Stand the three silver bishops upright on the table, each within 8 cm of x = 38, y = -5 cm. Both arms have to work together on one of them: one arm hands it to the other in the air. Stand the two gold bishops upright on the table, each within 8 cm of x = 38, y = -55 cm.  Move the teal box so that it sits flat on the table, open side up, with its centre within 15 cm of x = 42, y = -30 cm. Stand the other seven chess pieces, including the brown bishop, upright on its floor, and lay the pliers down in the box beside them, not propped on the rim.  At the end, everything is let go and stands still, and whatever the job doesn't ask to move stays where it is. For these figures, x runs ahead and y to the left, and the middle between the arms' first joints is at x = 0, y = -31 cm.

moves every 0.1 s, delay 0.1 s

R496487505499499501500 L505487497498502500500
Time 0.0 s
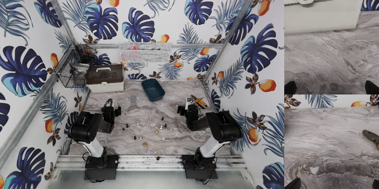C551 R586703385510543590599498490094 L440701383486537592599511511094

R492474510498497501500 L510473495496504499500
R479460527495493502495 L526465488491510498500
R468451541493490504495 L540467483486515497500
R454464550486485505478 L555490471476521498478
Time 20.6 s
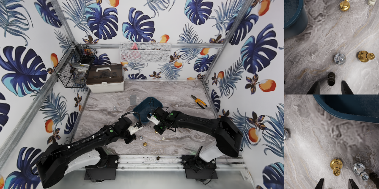C551 R525703335477596519563500578031 L488702323551582526546500411031

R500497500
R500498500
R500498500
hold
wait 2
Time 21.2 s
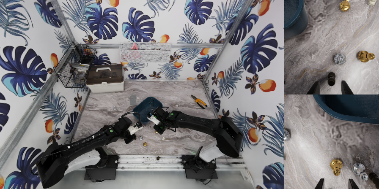C551 R525702335476595519563500578031 L488702323551582526546500411031

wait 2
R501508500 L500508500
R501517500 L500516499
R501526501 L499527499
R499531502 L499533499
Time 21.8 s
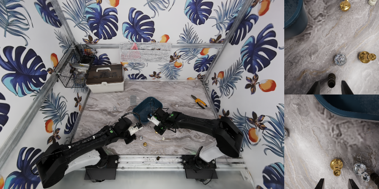C551 R526704335477595519563500578031 L488704323551582527546500411031

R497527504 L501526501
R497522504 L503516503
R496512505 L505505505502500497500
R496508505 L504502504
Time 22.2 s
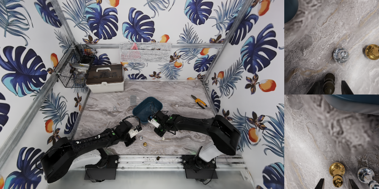C551 R526711335476595519563500578031 L487712323550583526546500411031

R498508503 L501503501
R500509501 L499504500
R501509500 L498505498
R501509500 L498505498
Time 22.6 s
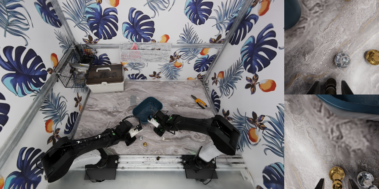C551 R525711335475595520563500578031 L488712324552581527546500411031

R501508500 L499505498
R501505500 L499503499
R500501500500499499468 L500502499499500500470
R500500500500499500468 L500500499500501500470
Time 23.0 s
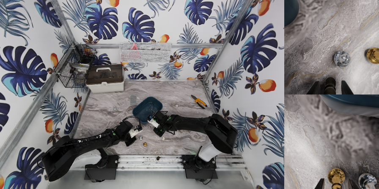C551 R525713335477595519563500578013 L488713323551582526546500411014

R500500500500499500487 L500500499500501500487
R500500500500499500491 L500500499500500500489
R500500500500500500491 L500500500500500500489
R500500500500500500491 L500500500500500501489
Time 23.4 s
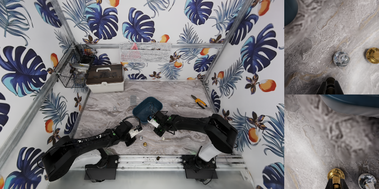C551 R525713335477595519563500578011 L488713323551582526546499411012

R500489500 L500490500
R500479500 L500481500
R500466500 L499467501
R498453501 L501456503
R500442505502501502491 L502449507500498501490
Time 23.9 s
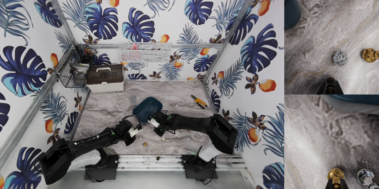C551 R526708335478596518563500578011 L489705324552581527546500411012

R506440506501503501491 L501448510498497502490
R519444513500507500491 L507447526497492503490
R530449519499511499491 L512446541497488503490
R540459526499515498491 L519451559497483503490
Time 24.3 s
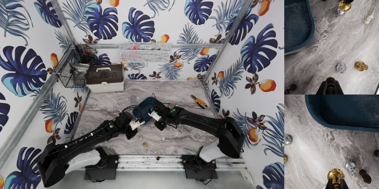C551 R527694340476595521567500575011 L493689329553580529548500412012

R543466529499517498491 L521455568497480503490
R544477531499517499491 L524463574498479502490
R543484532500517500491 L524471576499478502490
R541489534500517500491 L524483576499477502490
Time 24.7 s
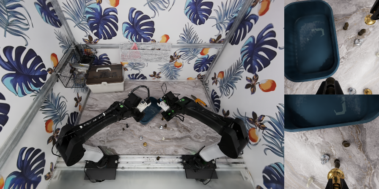C551 R543685353483595525582500557011 L505674355546581537563499423012

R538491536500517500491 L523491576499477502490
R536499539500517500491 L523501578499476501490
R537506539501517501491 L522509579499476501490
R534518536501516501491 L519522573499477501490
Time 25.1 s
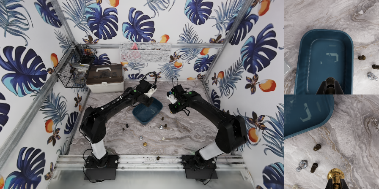C551 R557687365490596526592500539011 L516674380538581544577498437012

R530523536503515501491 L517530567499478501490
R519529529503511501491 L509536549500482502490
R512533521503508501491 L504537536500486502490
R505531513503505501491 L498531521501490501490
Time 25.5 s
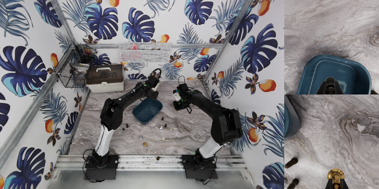C551 R565695373493596527596500528011 L523685395531583547586498448012

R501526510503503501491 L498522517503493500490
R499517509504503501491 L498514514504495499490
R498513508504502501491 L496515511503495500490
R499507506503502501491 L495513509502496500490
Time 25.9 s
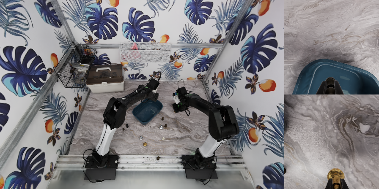C551 R566705374493596527597500526011 L524692397529583548587497452012

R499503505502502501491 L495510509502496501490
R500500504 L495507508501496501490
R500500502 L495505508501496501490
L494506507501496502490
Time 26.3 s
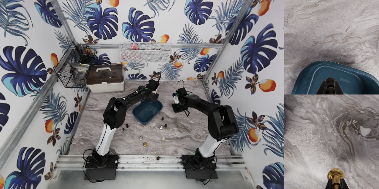C551 R566705375493595529597500526011 L524693398529582549588497452012

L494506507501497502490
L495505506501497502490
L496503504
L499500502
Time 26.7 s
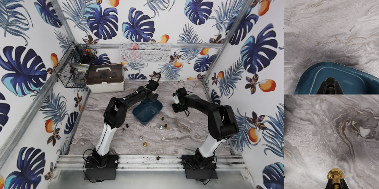C551 R566705376493595529597500525011 L522695399526582550589499454012

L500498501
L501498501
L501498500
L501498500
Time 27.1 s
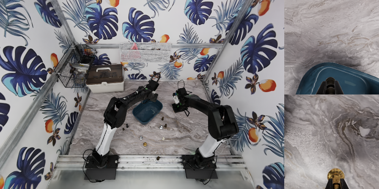C551 R566706376493595529597500524011 L522695400526582551589499455012

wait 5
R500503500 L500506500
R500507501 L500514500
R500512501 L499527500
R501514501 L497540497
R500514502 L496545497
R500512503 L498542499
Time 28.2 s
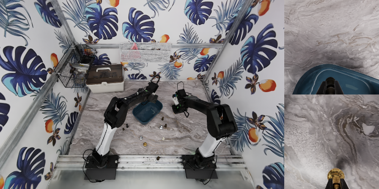C551 R566710375493596528597500524011 L522701400526582551589499455012

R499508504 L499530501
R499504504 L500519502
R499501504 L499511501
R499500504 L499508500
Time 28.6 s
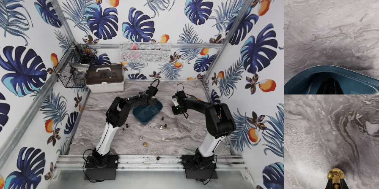C551 R566713375493596528597500524011 L522709400527582551589499455012

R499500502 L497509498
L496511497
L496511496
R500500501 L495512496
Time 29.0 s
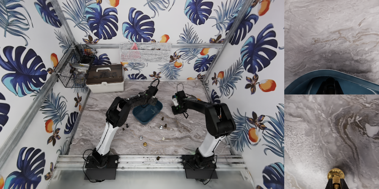C551 R566713376493595529597500524010 L523709401527581552589499455012

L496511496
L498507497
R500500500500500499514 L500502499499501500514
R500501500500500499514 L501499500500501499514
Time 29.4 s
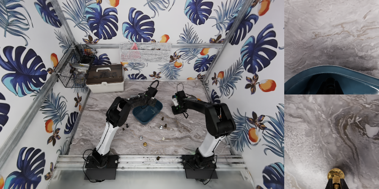C551 R566713376493595529597500524012 L521712399526582551589499455013

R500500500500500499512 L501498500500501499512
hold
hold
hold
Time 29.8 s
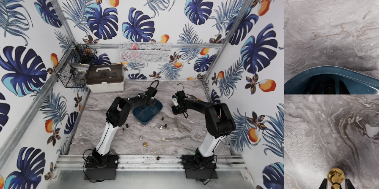C551 R566713376493595529597500524023 L521712400527582551589499455025

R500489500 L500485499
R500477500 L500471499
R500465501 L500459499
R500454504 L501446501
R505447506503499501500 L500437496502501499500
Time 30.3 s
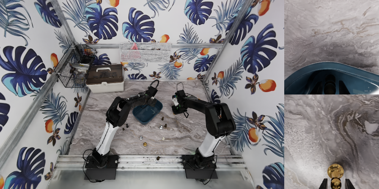C551 R566711375494596526597500524023 L521710399525584548589499455025

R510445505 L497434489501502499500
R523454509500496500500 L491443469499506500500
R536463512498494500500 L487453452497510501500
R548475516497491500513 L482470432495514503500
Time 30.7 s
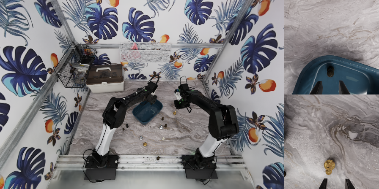C551 R572695380494595529597499524023 L518695394527584547588499452025

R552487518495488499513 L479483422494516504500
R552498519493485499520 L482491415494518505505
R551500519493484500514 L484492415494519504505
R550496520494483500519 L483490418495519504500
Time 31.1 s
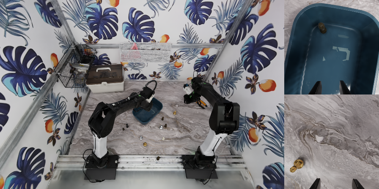C551 R592694389495597525596498529049 L510694369528589536579500439029

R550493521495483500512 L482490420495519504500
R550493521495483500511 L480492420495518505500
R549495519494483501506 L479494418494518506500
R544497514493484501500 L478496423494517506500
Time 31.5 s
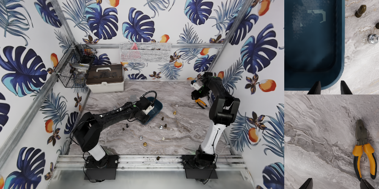C551 R610692398495597522592496538064 L505693347530591527568500427029

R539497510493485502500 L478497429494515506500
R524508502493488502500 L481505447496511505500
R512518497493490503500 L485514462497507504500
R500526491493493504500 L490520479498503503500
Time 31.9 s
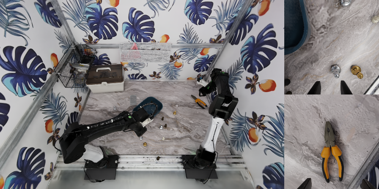C551 R626694404495598518588495548066 L498695326528594518555499416029

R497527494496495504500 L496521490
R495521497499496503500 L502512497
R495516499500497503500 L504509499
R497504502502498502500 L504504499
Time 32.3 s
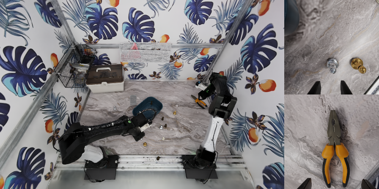C551 R626703402493599513586499551066 L496701323526595516554499416029

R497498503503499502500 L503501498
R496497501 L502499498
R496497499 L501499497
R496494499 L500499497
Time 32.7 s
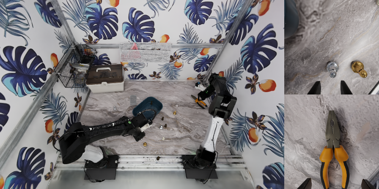C551 R626704403494599514586498552066 L497702324528595517554499416029

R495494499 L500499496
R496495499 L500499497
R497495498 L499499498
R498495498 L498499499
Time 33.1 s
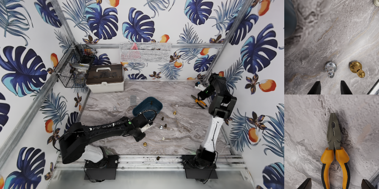C551 R625704404492599515585499552066 L498702323528594517553499415029

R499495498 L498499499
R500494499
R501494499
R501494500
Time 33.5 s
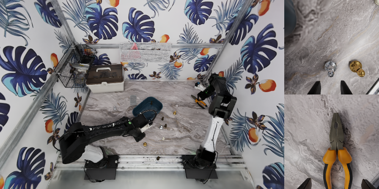C551 R624705403491599514585501552066 L497702323527595516554499416029

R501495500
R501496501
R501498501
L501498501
